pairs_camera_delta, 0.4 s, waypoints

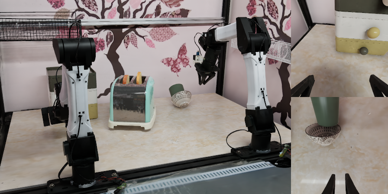R 266 -70 1441, -16 77 62, 93 -9 35, 19. L -329 71 1197, -38 12 92, 91 -15 39, 94. Camera 488, 0 -96 -28

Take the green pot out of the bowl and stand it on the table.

R: position x=-34 y=-24 z=+34 rotation rx=+5.9 ry=+1.1 rz=+2.3 grip=+49 | L: position x=+0 y=+0 z=+0
